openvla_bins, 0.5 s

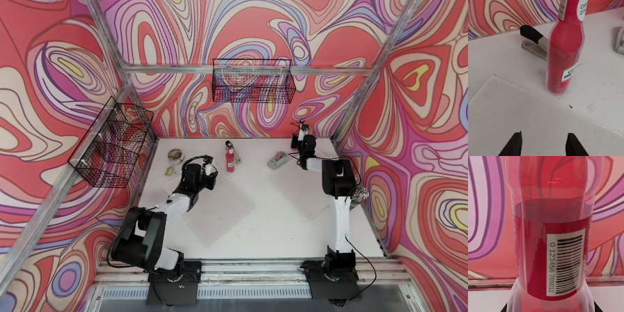R 369 -123 1108, 4 -66 75, 100 2 -3, 48. L -102 79 911, 36 -30 88, 91 32 -26, 36. Camera 883, 1 -64 -77

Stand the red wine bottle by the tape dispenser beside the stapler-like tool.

128 122 120 131 127 129 81 128 128 128 128 128 128 99
